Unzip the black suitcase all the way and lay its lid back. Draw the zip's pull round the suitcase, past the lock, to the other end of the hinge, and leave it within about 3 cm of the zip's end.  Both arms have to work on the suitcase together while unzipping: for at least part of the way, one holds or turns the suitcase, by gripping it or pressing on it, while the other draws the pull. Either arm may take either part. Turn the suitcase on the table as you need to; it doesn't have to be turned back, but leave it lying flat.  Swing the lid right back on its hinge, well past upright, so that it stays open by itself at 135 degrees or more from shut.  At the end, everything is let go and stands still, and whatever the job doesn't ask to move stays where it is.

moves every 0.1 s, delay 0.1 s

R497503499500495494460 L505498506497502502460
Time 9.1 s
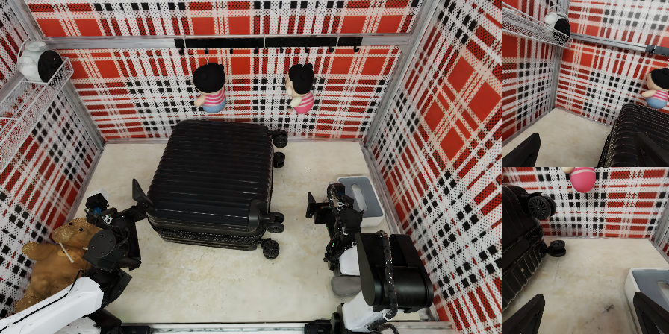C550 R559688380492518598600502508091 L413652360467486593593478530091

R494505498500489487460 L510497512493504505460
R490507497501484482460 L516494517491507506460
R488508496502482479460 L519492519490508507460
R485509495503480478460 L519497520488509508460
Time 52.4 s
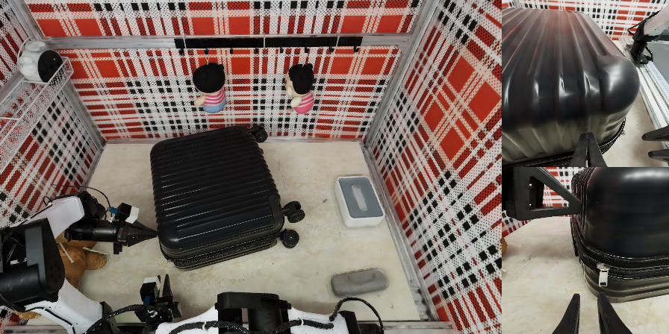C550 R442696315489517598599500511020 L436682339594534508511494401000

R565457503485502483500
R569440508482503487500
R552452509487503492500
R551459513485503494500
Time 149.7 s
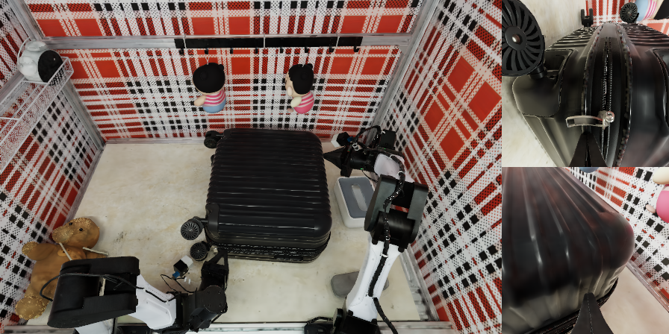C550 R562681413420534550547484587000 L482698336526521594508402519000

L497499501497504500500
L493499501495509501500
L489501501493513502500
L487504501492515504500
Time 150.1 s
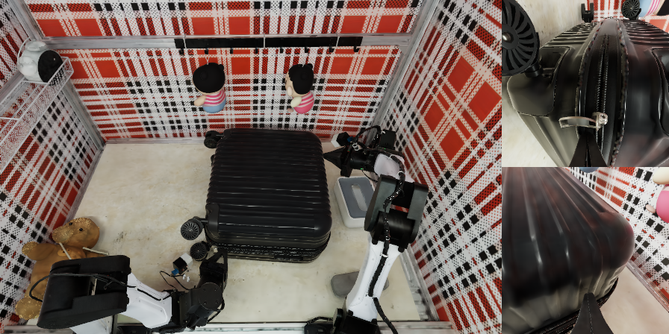C550 R562681413420534550547484587000 L482696336533523591506403523000

L488507502493515505500
L487508503493514506500
L486509504494513506500
L485509505495511507500
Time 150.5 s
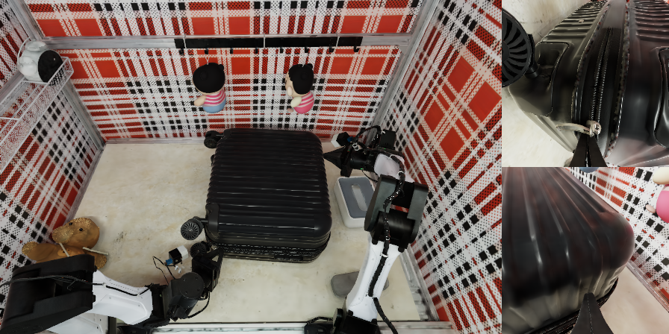C550 R562681413420534550547484587000 L480696335549530582512405528000

L484509506496510507500
L483509508497509508500
L481509509498508508500
L481510510499507508500
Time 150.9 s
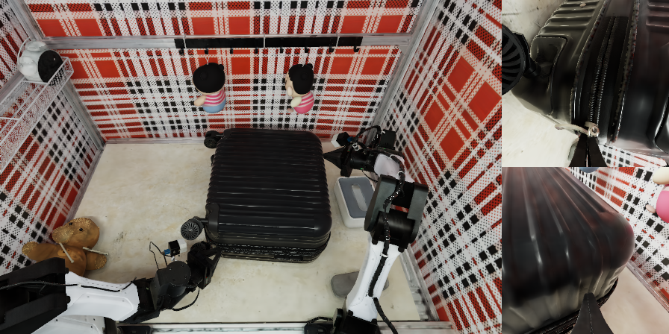C550 R562681413420534550547484586000 L479696335561535571518406530000

L483509509499508507500
L485509508499509506500
L485509509500508506500
L485509509500508505500
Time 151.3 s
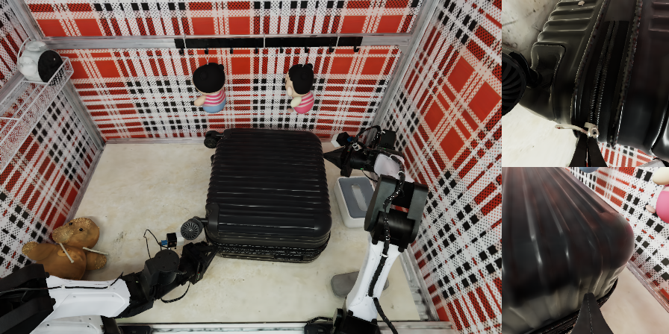C550 R562681413420534550547483586000 L476696336569537562524407529000

L486508510500508505500
L485508511500507505500
L489502510502508501500
L494497509503510498500
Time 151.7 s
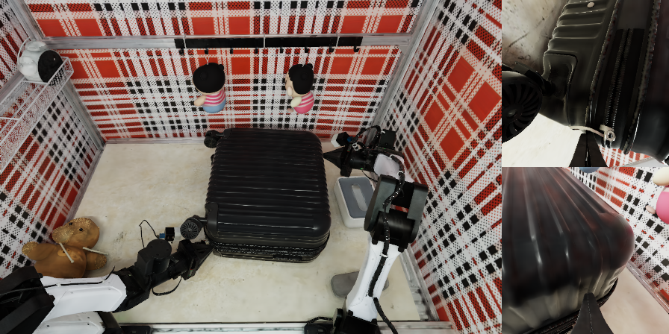C550 R562681413420534550547483587000 L472700338572543554532410529000

L497494508505512497500
L499494507505513496500
L502493505505515496500
L503493505505516495500
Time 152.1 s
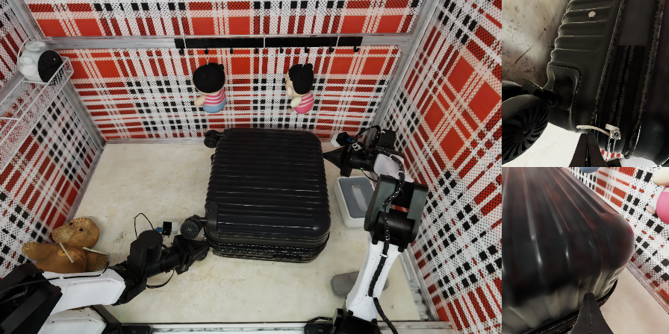C550 R562681413420534550547483587000 L469700340578541547532409526000

L503493506506517495500
L503493506506517494500
L503492506507517493500
L503492505507518493500
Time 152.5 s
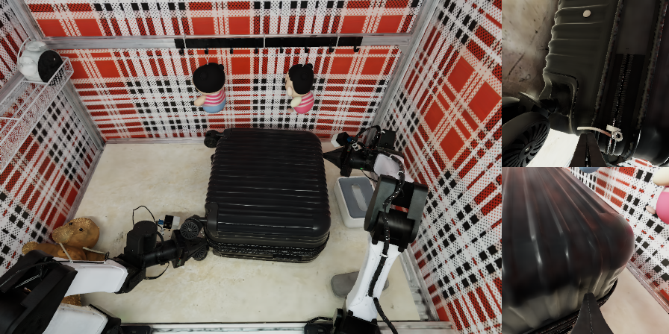C550 R562681413420534550547483587000 L468700343585537537531407521000

L503492506507518492500
L502492506507519492500
L502492506507519491500
L502493506507520490500
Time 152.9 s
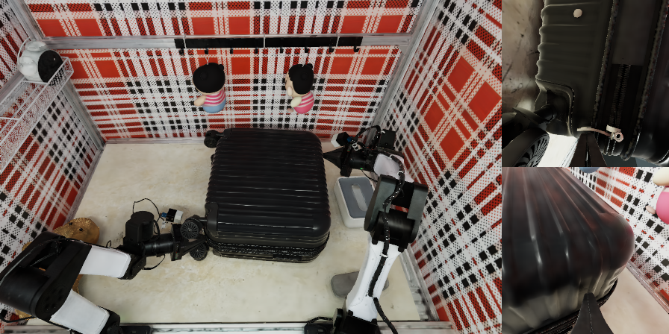C550 R562681413420534550547483587000 L467699346592530525528405514000

L502494505506520489500
L502496505505520489500
L502496505504519489500
L502497504503518489500
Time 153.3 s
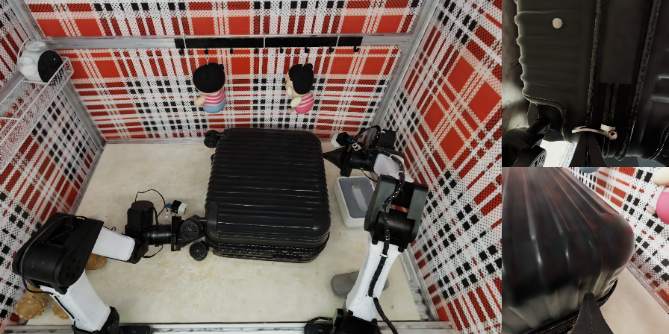C550 R562681413420534550547483587000 L467698349597520510520402506000

L501498501502514491500
L502498502502511493500
L502499502502510494500
L502500504501509494500
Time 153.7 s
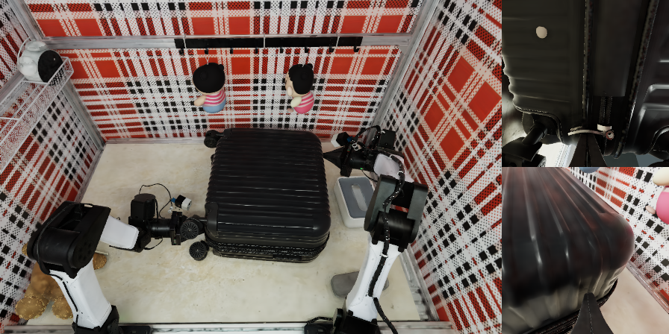C550 R562681413420534550547483587000 L467698351599513499513401503000

L502501506501509494500
L502501506502505496500
L502501506502503498500
L502501506503500500500
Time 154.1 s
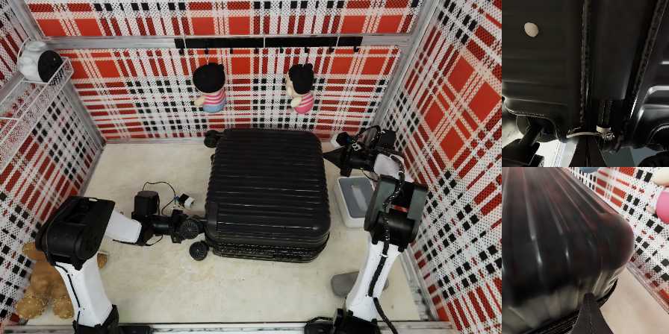C550 R562681413420534550547483587000 L467698351599508492508400504000

L502502507
L502501507
L502501507503500500500
L502501507
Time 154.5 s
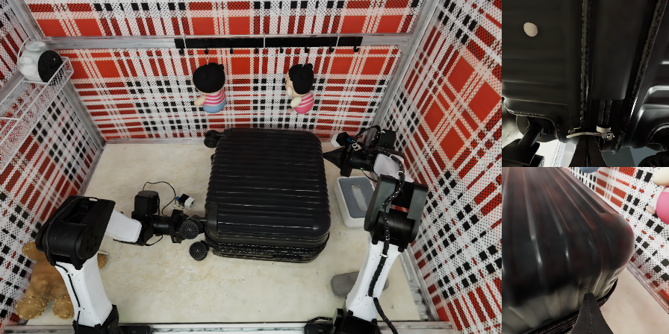C550 R562681413420534550547483587000 L467697351599508491508400504000

L502501507
L502501507
L502501507503499500500
R503498497 L496500504502498501500
R507496495 L490499501501498502500
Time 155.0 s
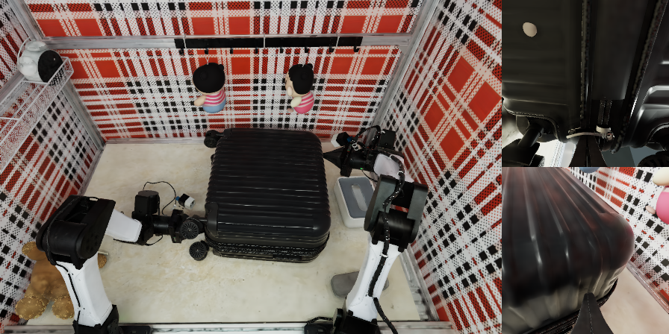C550 R562681413420534550547483587000 L467697351599507491508400504000

R510495493500501500500 L487498501500498503500
R512493492500502500500 L485498501499499503500
R515492491499503500500 L487499499
R517491490499504499500 L489502493497501502500
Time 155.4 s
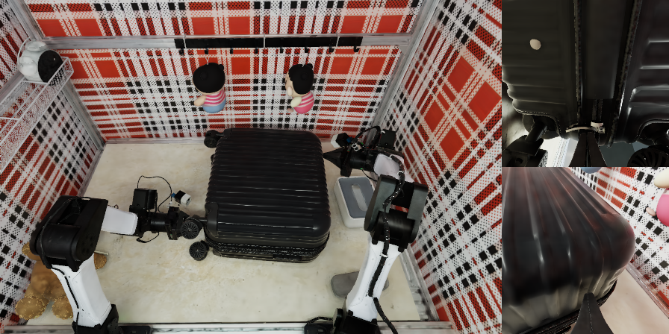C550 R562681413420534550546480587000 L463696355599510494510400499000

R519490488498505499500 L490505486494502502500
R522489488498505499500 L490506485493502501500
R525486488499507497500 L488506487493502501500
R529484488501508496500 L486508485491502501500
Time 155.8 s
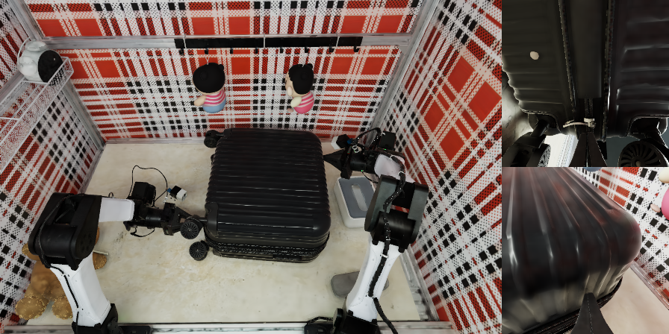C550 R562682411420535549546484587000 L460695355599512493512401495000

R532485487501511488500 L482510483490501506500
R536486488500513481500 L479509481489499510500
R540489487499516474500 L475507480489498515500
R542493485498517471500 L472504482490497518500
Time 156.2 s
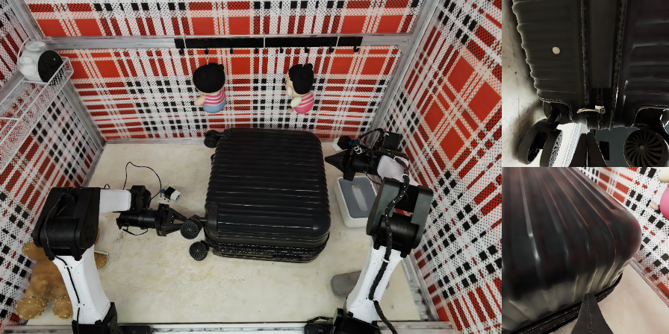C550 R564679408426542552548479585000 L453698355598520494520402499000

R541497479497516473500 L468498481492496522500
R541500476497514476500 L465495480492495524500
R538501473497512482500 L464494477491494526500
R535501471497510486500 L463494475490494526500
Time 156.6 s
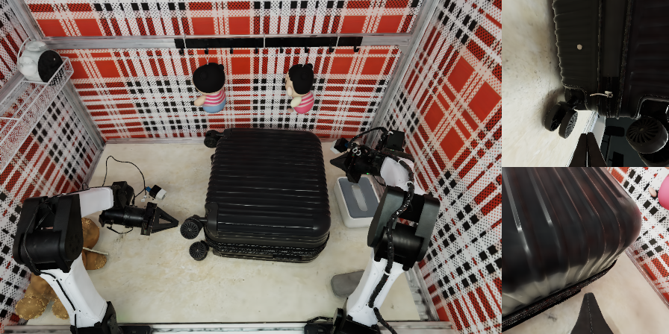C550 R568679402439555556549471582000 L442695354591542502542410497000

R532499470498508490500 L463494473490493526500
R528497470498506492500 L463493472490492526500
R525495470499505495500 L463491472491491526500
R522495470499505496500 L463490472492490525500
